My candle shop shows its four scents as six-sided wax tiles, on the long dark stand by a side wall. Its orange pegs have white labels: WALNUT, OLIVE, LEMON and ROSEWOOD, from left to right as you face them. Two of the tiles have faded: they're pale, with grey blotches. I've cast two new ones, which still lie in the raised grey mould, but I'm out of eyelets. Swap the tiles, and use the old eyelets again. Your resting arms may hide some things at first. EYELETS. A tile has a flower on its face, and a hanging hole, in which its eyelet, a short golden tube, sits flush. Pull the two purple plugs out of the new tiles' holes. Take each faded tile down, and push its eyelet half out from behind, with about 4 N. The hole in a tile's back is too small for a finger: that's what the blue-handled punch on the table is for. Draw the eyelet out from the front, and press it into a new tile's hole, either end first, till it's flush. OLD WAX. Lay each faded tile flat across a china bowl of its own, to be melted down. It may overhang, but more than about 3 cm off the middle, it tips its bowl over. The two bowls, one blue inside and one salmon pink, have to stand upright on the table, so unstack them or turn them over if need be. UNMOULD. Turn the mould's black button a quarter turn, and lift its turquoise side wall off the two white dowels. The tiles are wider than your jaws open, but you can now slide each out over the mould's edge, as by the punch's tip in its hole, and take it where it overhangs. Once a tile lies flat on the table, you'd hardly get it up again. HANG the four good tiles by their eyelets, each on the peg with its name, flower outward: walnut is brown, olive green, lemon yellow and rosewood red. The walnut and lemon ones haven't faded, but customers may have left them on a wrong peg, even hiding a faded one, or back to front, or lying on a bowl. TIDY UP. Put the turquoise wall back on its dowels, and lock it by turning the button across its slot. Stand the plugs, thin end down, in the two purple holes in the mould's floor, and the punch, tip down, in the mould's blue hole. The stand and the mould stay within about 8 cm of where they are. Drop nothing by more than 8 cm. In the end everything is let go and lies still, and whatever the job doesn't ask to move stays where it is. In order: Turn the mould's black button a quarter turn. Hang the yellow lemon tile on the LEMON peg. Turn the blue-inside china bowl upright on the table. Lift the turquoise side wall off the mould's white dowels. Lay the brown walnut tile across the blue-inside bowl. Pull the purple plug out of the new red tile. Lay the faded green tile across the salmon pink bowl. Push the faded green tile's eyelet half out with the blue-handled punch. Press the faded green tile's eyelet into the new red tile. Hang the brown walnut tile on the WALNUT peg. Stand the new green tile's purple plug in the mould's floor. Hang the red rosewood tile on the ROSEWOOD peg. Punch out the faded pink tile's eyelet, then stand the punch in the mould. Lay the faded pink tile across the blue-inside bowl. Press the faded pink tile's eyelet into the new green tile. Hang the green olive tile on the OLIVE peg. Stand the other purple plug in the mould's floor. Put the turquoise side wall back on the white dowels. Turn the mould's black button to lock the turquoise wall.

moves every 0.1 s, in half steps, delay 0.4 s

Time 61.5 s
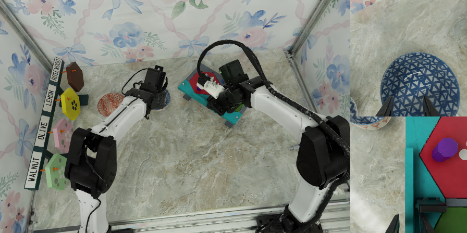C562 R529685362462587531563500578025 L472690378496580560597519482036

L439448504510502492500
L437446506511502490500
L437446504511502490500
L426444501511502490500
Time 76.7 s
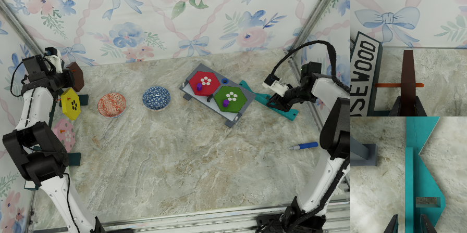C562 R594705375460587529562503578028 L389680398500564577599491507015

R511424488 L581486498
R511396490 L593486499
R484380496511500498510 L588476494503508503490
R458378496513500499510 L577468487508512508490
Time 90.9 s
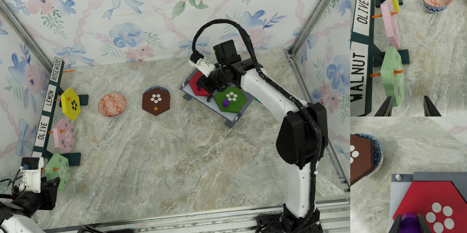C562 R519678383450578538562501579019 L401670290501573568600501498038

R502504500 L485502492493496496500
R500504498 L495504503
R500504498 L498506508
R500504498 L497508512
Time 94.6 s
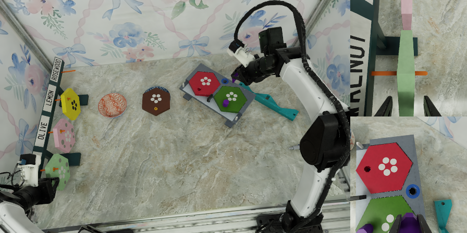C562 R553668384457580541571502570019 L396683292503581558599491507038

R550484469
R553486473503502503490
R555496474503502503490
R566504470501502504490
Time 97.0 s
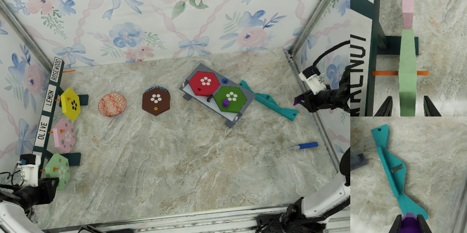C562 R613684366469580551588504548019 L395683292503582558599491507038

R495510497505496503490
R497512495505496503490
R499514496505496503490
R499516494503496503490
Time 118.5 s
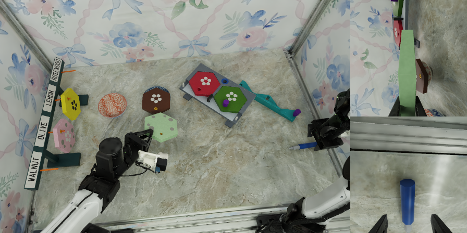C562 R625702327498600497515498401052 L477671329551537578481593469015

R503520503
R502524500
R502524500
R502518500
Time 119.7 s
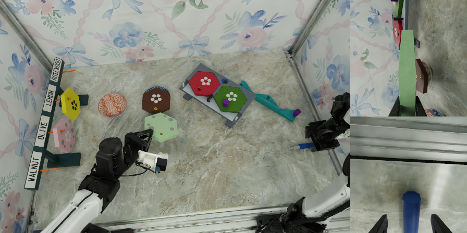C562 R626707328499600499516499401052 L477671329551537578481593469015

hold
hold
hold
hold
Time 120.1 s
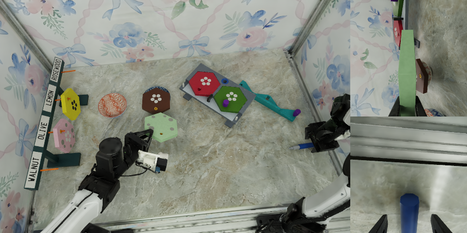C562 R626708328499600499517499401052 L477671329551537578481593469015

R498498500500500500460
R500498500500500500460
R500498500500500500466
R500498500500500500482
R500498500500500500482
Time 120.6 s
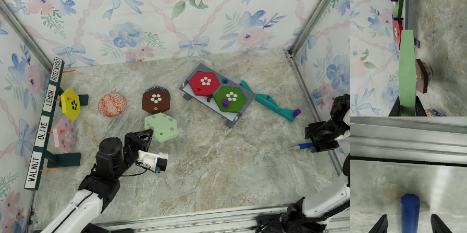C562 R626708328499600499517500401043 L477671329551537578481593469015

R500498500500500500482
hold
hold
hold
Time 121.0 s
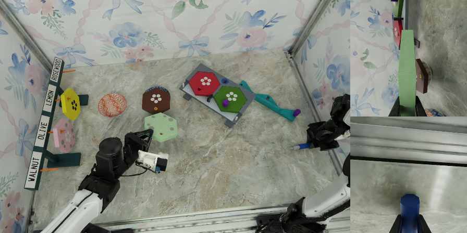C562 R626708328499600499517500401018 L477671329551537578481593469015

hold
R500470502
R500444502
R485420505508494502490
R469402511520488501490
R442410511532478503490
R424426511537470507490
R437462506525474508490
R436472510527474508490
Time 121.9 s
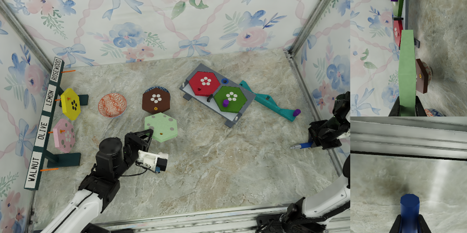C562 R625703327498600499518500402018 L477671329551537578481593469015

R432470517533472508490
R415460519543466508490
R412448527550464507490
R415446532552464508490
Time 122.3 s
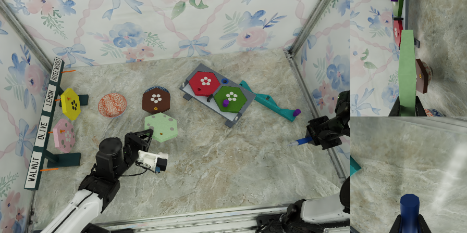C562 R616692328495599514528515405018 L477671329551537578481593469015

R414448533551464510490
R413448531551464510490
R411446531551464510490
R410444533553464510490
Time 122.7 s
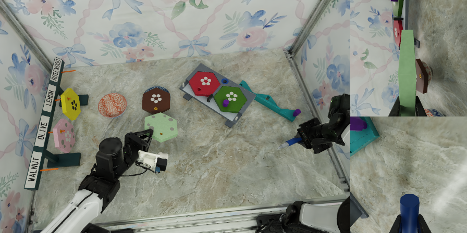C562 R604688327488595528541530414018 L477671329551537578481593469015

R410442533553464510490
R410440533555464511490
R408436534555464511490
R408434534557464511490
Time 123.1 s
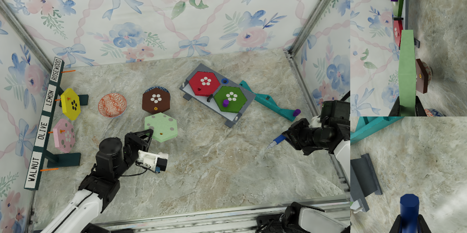C562 R590683328477587543553549431018 L477671329551537578481593469015

R408430534556464513490
R410428533558466514490
R408424532558466516490
R406420532560466516490
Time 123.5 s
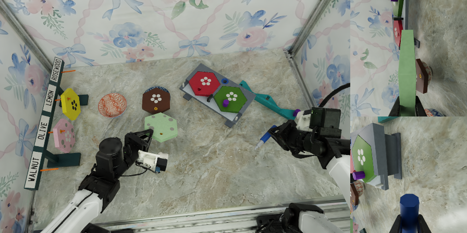C562 R576678329464576554562563453018 L477671329551537578481593469015

R406416532560466516490
R405414529562466516490
R405410527561466518490
R406412525561466518490
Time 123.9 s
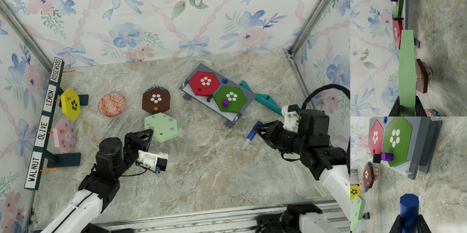C562 R563673331450562560565573479018 L477671329551537578481593469015

R406412525561466518490
R405410521563464519490
R403406519565464519490
R404404515565464519490
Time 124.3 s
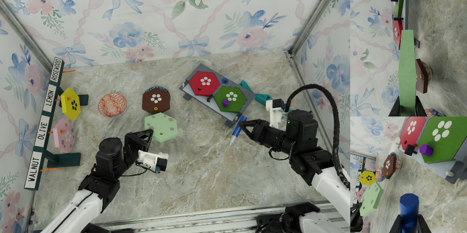C562 R549667333436546561562578506018 L477671329551537578481593469015

R405402511567462520490
R406396509567462520490
R404386508571462523490
R402376508573462523490
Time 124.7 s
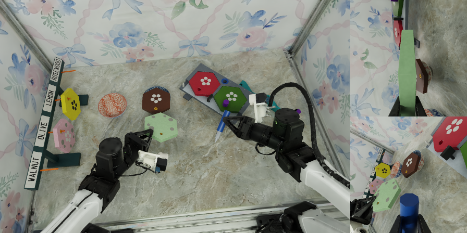C562 R535662335423531556555578531018 L477671329551537578481593469015

R405374505574462525490
R407380501572462525490
R408386497570462525490
R409390493568460524490
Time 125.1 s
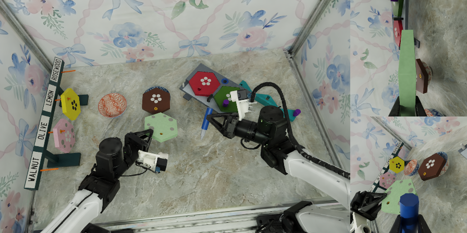C562 R521659337413518546543572554018 L477671329551537578481593469015

R414396490566462524490
R439412488555472521490
R449434482547476519490
R454450479542478516490
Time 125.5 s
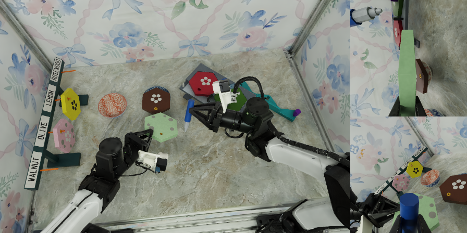C562 R507650339405503531526560576018 L477671329551537578481593469015

R451460482540480515490
R464462486534484514490
R479470485528490513490
R489474485522494513490
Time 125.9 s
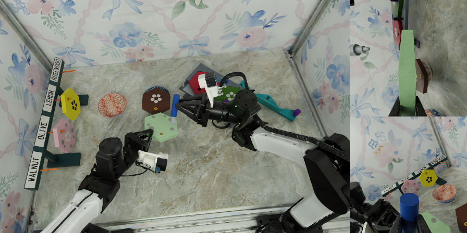C562 R496644339402493517511545588018 L477671329551537578481593469015

R491478486520496513490
R491486486516498510490
R491492486514498509490
R493496486512498509490
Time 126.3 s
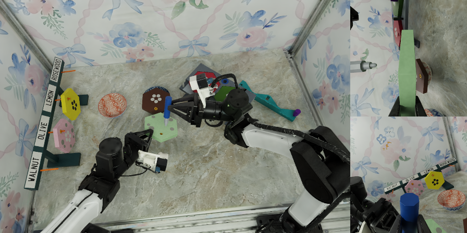C562 R492644338401490509504538592018 L477671329551537578481593469015

R493504486511500507490
R494500488511500507490
R496494491511500507490
R495486495510500509490
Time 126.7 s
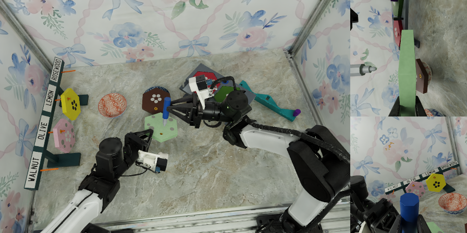C562 R491644337401488507502535594018 L477671329551537578481593469015

R497486495510500509490
R497488495508500508490
R497486495508500508490
R497488495507500506490
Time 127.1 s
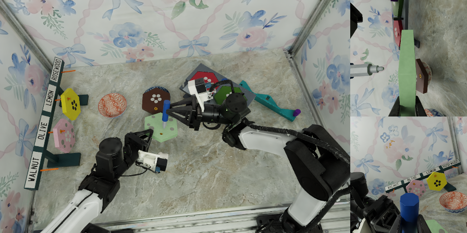C562 R490646336401488506502535594018 L477671329551537578481593469015

R499490498505502505490
R500492500
hold
hold
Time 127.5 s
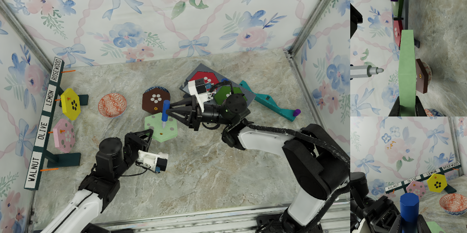C562 R490645335401486506501533595018 L477671329551537578481593469015

R500504502
R500504500
R500504500
hold
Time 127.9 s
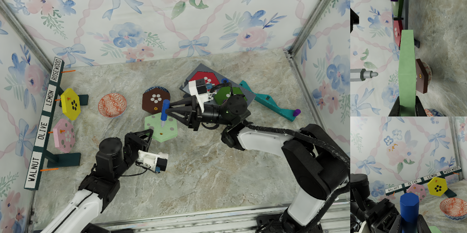C562 R490644335401484506501530595018 L477671329551537578481593469015

hold
hold
R499508496
R497516493
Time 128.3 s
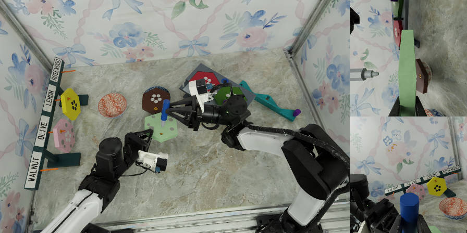C562 R490644335402484506501530595018 L477671329551537578481593469015

R497514493
R497512493
R499508494503500505490
R500508492
R500510492
R500508492
R500502492
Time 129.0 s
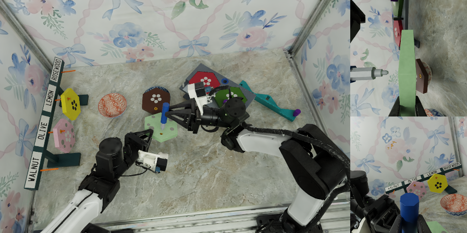C562 R489647334401485506501532595019 L477671329551537578481593469015

R501500496
R500496498
R502496500
R500496500
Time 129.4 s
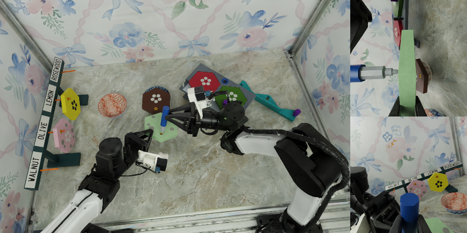C562 R489649333401484506501532595019 L477671329551537578481593469015

R500496500
hold
hold
hold
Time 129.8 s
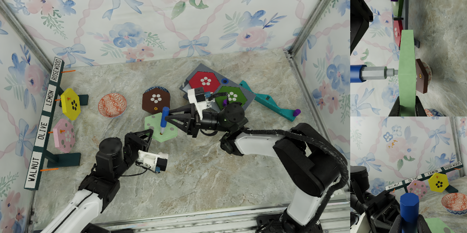C562 R489650332402484506501531595019 L477671329551537578481593469015

hold
hold
R499504498
R499510496
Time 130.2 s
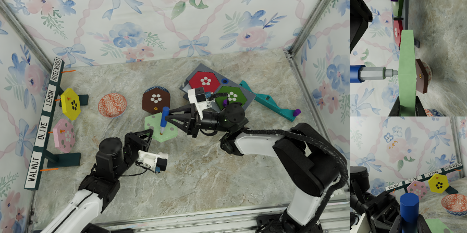C562 R489649332402483506501530595019 L477671329551537578481593469015

R497514495
R496518493
R496518493
R496518493
R496526491497498497490 L501484504505500497490
R495534487493496494490 L504468507512500494490
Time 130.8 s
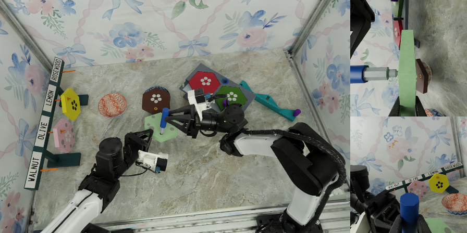C562 R489651332402483506501531595019 L477671329551537578481593469015

R493544484490494489490 L506452512516500491490
R490556481487492485490 L507436514521502488490
R491550484487490487490 L507436514521502488490
R491546484487492487490 L507438514521502490490
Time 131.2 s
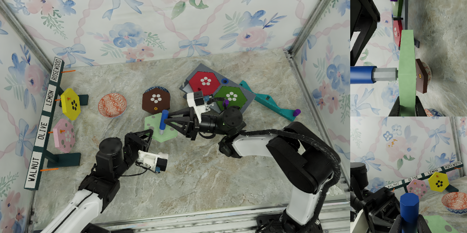C562 R488653331402482507501530595019 L477671329551537578480593469015

R491546484487492487490 L509438512521502490490
R493546486487492487490 L509438512521502488490
R491546486487492487490 L507438514521502488490
R491546486487492487490 L507438514521502490490
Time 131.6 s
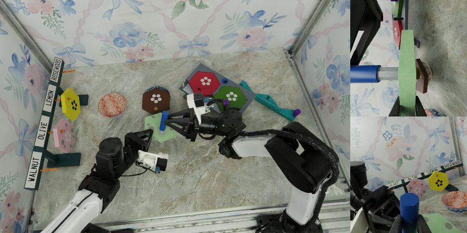C562 R488654331402482507502531595019 L477671329551537578481593469015

R496528491492494490490 L506462508514502493490
R497512495497496495490 L505480503507502496490
R499502498499498498490 L503490503505500497490
R500494500502500500490 L500502500500500500490
R501486502502500500490 L499512496498500501490
R503480505503502503490 L497518495495500503490
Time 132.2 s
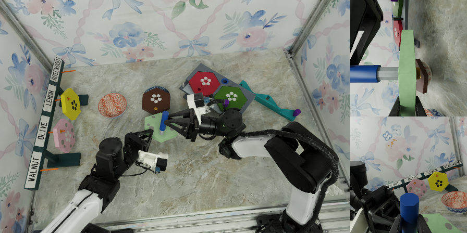C562 R488654331402482508502531595019 L477671329551537578481593469015

R503476505505502503490 L496524493493500503490
R504472507507502506490 L496530491491500504490
R504466507507504506490 L494536490491500504490
R506462510507504506490 L494540488488500506490
R506458510507504506490 L493544486488500506490
R507452512507504506490 L493550484490500506490
R507452512509504506490 L493550484490500506490
R508450510509504506490 L493548486491500504490
R510446511510504509490 L493544488490500506490
R510446511512504509490 L494542488490500506490
R509446512512504509490 L495542487488500506490
R509446512512504509490 L494542488488500506490
R510446511512504511490 L494542488488500506490
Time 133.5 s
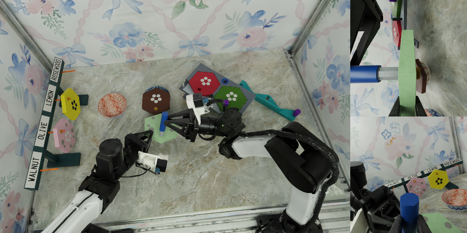C562 R488655331402484508502533594019 L477672328551537578481593469015

R509450506514504511490 L494542488488500506490
R507456504512502511490 L494542488487500505490
R504468501510502509490 L496534489488500506490
R504482501507502506490 L497520493493500504490
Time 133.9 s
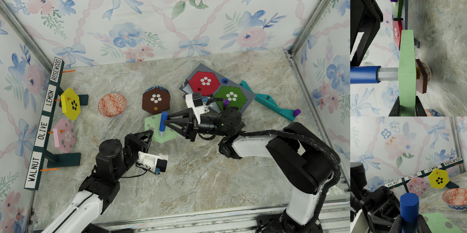C562 R488654331401484507502533594019 L477671328551535578481594470015

R504494501 L499510496
L499508498
L499504498
R500504502
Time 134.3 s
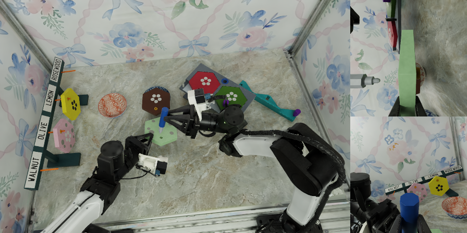C562 R488648331402480507501529596019 L476675327551539577480592467015

R500504502
R500506502
R500504502 L498496501
R500504502 L498496501
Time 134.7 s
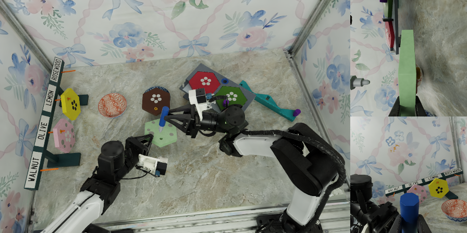C562 R489647331402479507501527596019 L476677327550541576479591465015

R500506502 L500496502
R500506500
R500504500 L500496502
R500504500 L500496502
R500506500
R500506500
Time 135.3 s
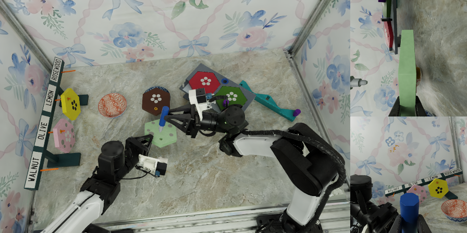C562 R489647332403479507501527596019 L476677327550542576478591465015

R510504494500496482490
R519500488502494466490
R531502481503490453490
R537512474504484446490
R535542473499482440490
R535562473496480436490
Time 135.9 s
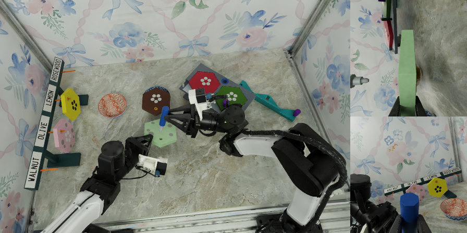C562 R489647332402482508503527596019 L476677327550542576478591465015

R545576467495480435490
R553578457495480435490
R563580451496480437490
R570582446498478438490
